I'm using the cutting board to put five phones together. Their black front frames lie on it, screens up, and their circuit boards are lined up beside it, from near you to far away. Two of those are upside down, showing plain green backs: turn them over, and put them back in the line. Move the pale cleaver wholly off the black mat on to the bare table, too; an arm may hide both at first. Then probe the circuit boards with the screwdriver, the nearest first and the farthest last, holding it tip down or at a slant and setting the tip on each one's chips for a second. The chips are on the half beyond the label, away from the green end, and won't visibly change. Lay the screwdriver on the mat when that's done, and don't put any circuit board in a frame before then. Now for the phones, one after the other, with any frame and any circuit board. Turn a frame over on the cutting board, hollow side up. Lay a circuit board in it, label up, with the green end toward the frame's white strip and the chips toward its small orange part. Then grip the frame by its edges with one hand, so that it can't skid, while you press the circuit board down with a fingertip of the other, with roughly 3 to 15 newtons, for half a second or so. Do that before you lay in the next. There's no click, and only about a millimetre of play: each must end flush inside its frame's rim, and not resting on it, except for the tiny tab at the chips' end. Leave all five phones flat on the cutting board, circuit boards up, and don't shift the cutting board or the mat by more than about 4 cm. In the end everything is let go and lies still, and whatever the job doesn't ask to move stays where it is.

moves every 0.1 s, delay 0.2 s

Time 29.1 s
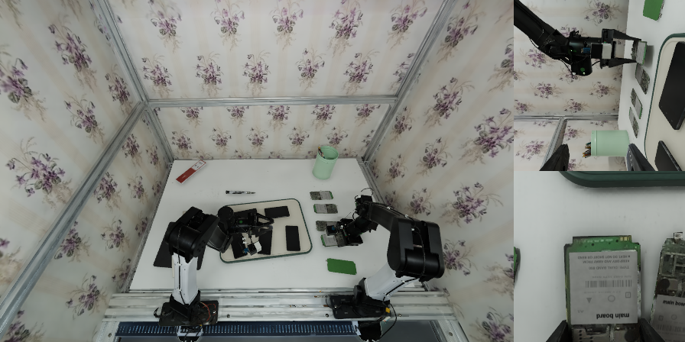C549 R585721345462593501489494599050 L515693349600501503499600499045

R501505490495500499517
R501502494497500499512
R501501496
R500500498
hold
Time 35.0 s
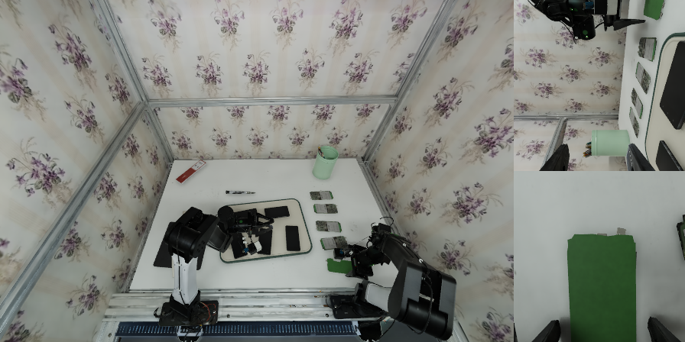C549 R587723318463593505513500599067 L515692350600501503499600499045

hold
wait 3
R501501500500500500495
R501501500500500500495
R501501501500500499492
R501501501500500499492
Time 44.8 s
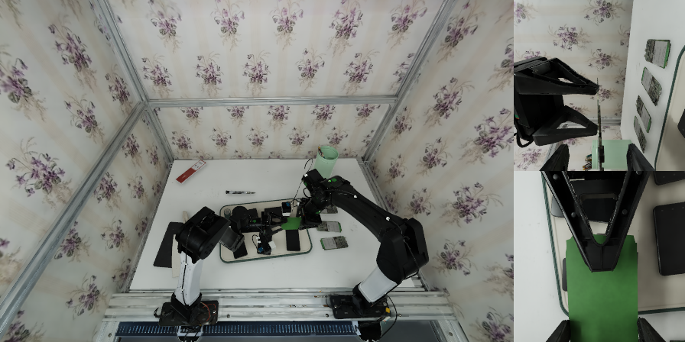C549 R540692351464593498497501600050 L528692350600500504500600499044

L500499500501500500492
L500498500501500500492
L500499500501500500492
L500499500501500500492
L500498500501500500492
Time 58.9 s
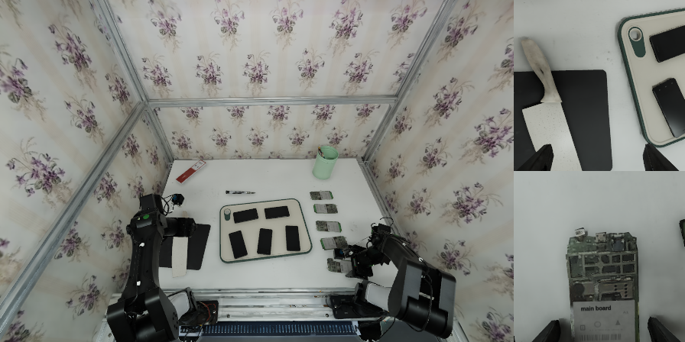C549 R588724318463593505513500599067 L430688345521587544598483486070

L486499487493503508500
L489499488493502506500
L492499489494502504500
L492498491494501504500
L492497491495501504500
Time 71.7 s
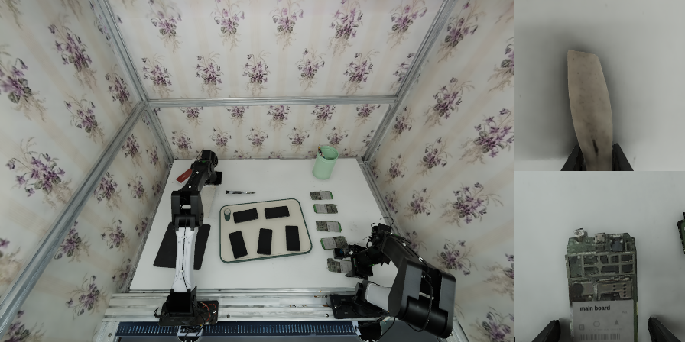C549 R588723318463593505513500599067 L442724429502592540600500494021

hold
hold
L502500499500499500531
L502500499499499500531
L502499500499499500525
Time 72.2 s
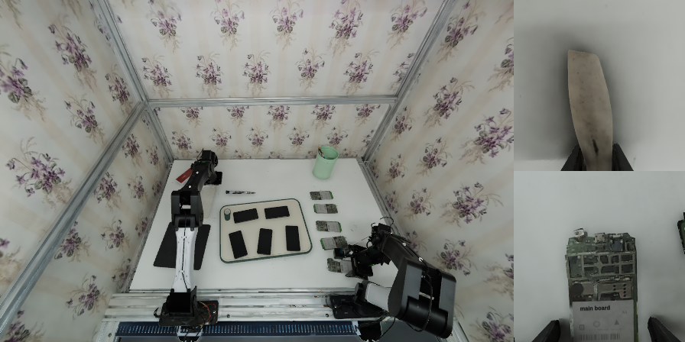C549 R588723318463593505513500599067 L442724429502592540600500494025

L501499499
hold
L499498500
L499498502
L499499502
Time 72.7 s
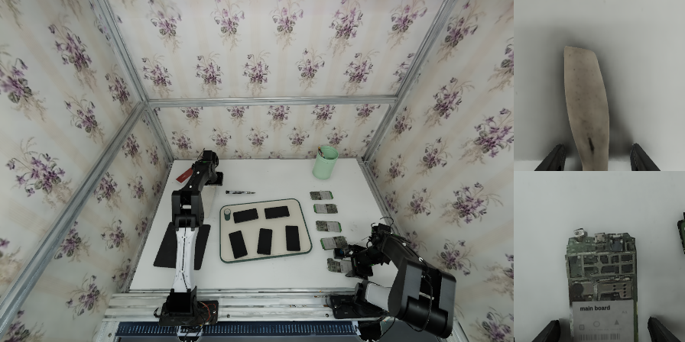C549 R588723318463593505513500599067 L442724428501592539600501495050

L499501502
L499504500
L499504500
L499502500
hold
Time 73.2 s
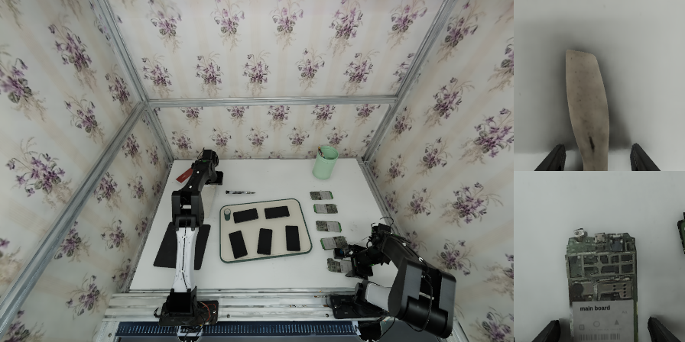C549 R588723318463593505513500599067 L442724429501592539600501495050

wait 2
R500492500 L499491501
R500484500 L499482501
R500466500 L500465501501500500500
R500453499 L500452500502501500500
R495456496501499499495 L503461495500504500484
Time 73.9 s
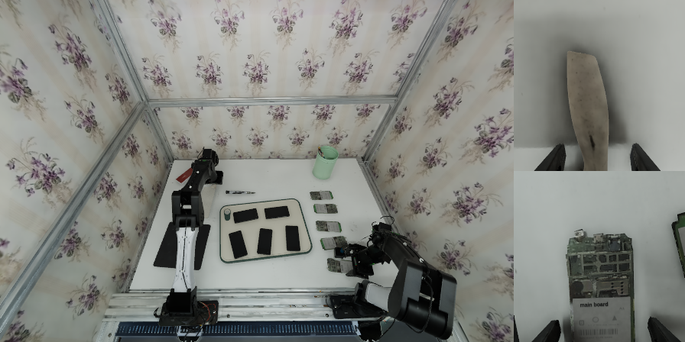C549 R588721319463593505513500599067 L442721429501592540600501495050

R490467492500498498495 L505476491498507500484
R479481491503497495492 L512492485497514500491
R473487496507496492492 L517496485499520500500
R471488503512497488492 L522495486501525500500
R473490507514500486492 L526483492506528500500
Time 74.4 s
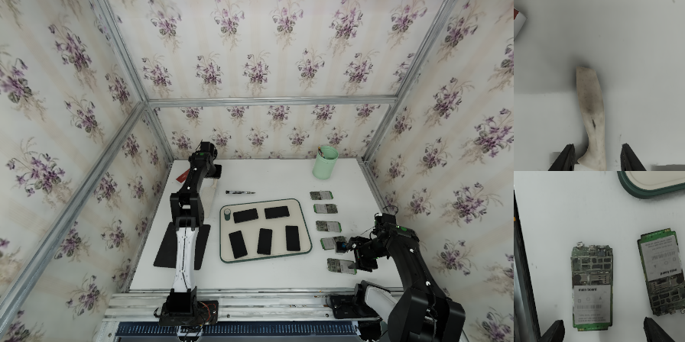C549 R583705321467594512505489599057 L443714427504593538599501488035

R475493512516502485492 L529473498511530499500
R477493517519505484494 L531470498513531498500
R477491521521506484500 L531472498512531498500
R477489526524507484500 L531475498512532498500
R476485529526508486500 L531478497511532498500
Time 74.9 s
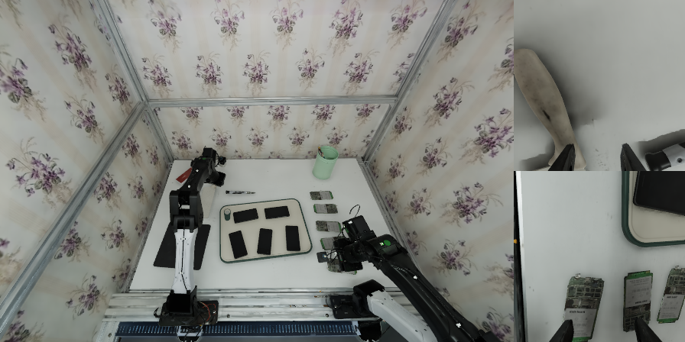C549 R568701320481595525485472595046 L451717422515593535591500458035

R474480533529507487500 L531480493510532498500
R470475534531506489500 L531479492510532498500
R468473534531504491500 L531477492510532498500
R467472532531502492500 L531475492510532498500
R466472530531501492500 L531474490510532497500
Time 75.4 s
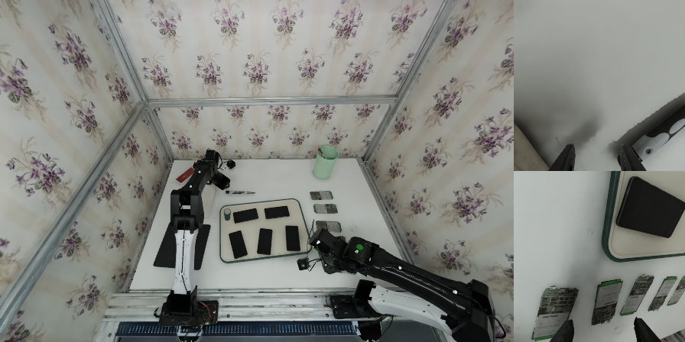C549 R557699324500589545470457585046 L459718419528591532572502430035

R464471528531499492500 L531475488508532497500
R463471527530498492500 L531475487508532497500
R463471525530498492500 L531476487507532497500
R464471524529497492500 L531480486507531497500
R474475519523498496500 L524486488504524497500
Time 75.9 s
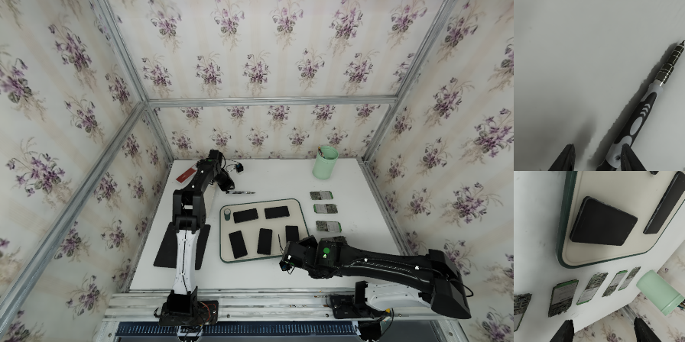C549 R546694330510575566456444570046 L467715417537589527547507412035

R477476517522498496500 L522494486502522497500
R478476515521497496500 L520497486501520497500
R475478514520496495500 L519499486500520497500
R481481512516497496500 L517499487500516497500
R484482510515498498500 L518501488500516497500
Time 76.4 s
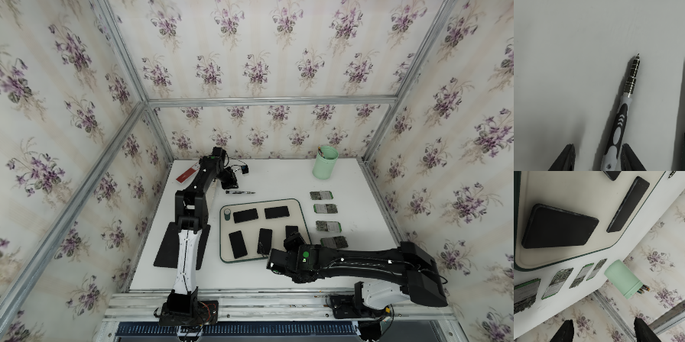C549 R535689335513557581445437554046 L474711414544587522522513403035

R485483509513498498500 L518502487499516497500
R485484508513498498500 L518502488499516497500
R486485507512498498500 L517502488499515497500
R488486506511498500500 L514501487499512496500
R490487505509499501500 L513501488499510496500
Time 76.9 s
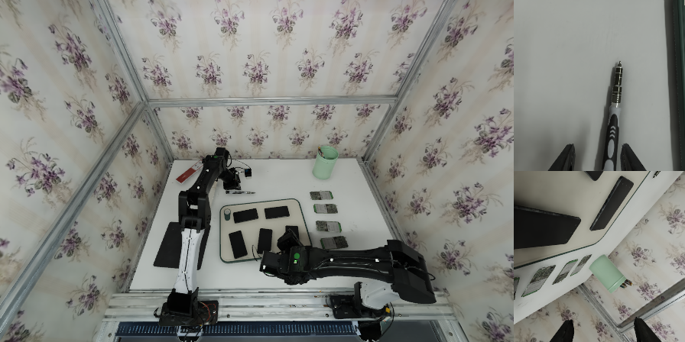C549 R532687337514550585440436548046 L477712413545587517508515401035

R492488505508499501500 L512502490499509496500
R493489504508499501500 L512504490498509496500
R494490504508499501500 L512504490498508496500
R494490504507499501500 L510503491498506496500
R495492503506500501500 L509499492498505496500
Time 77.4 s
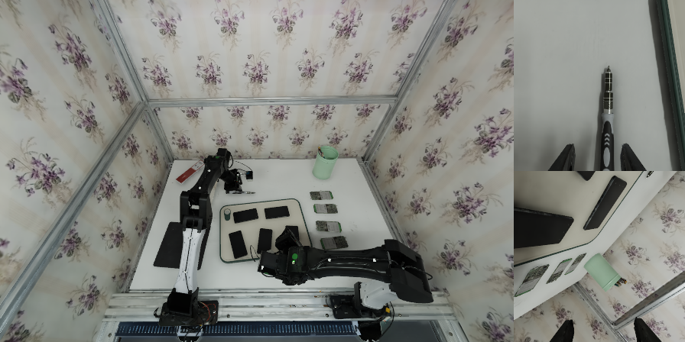C549 R531686337514548587439435545046 L479714412547587514500516401035

R497495502504500501500 L509498492498504496500
R498497501 L509498492498504496500
R499498501 L509498492498503496500
L508498493498503497500
L505499494498502498500
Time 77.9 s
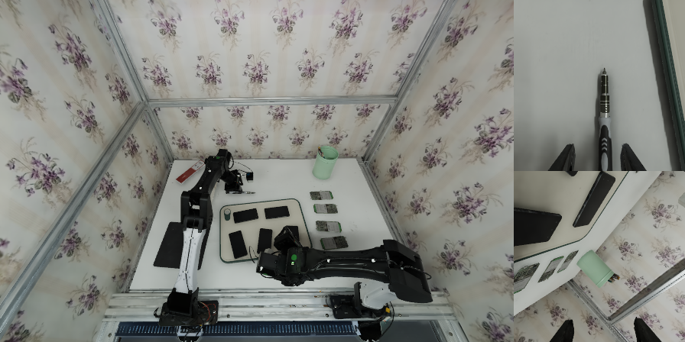C549 R529684338513542590439432541046 L480714411548587512497515401035

L502500496
hold
hold
hold
hold
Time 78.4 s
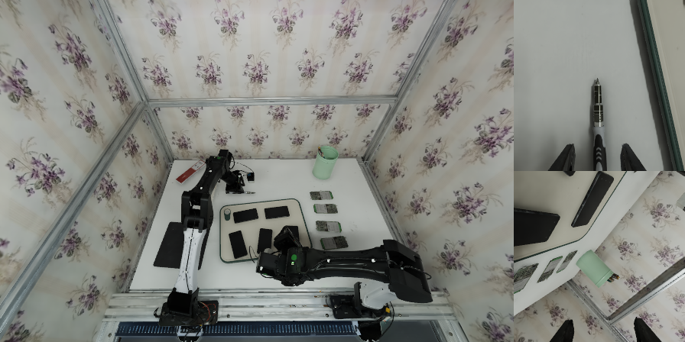C549 R529684338513542590439432541046 L482714410550586510495514401035

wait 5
L500505502
L500510502
L500515503501498500500
L500519503
L500519503
L501512506
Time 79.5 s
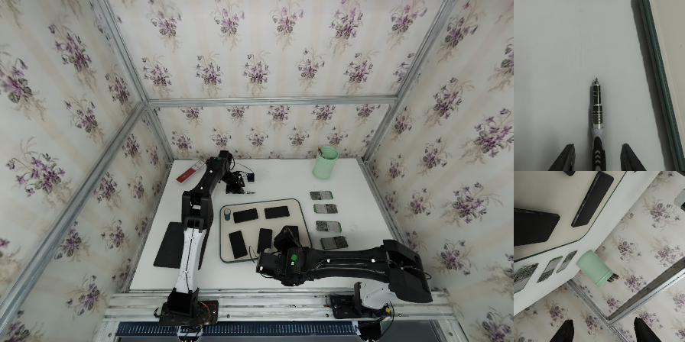C549 R529684338513542590439432541046 L482718409550586509495513401035

L501509506
L500512503
L500515500
L500517500498498500500
L500516499498498500500
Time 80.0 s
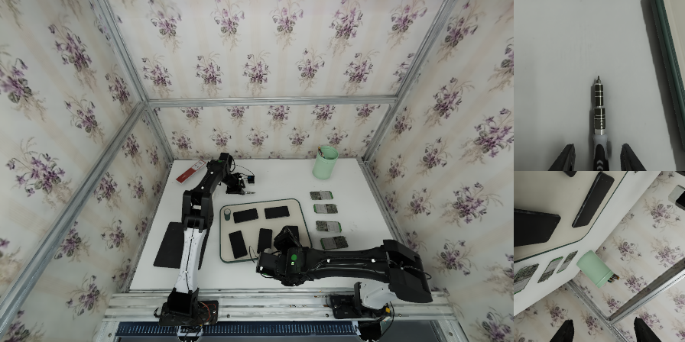C549 R529684338512543590439432541046 L482720411550586511496516401035

L500512500
L500509500
L500506500
L500506499
L500506499
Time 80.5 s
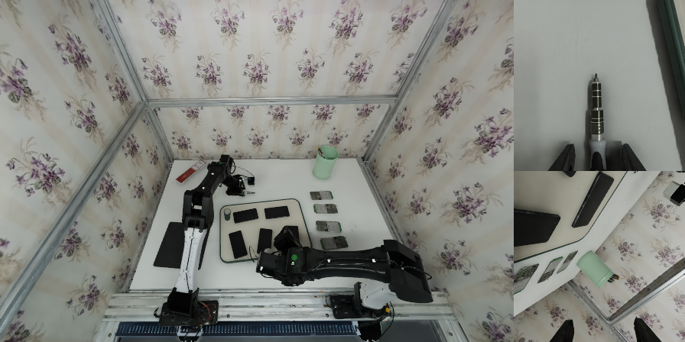C549 R529684338512543590439432541046 L482723411550586511496515401035

L499506499
L499505498
L499505498
L498505497499499502466
L497505497499499503466
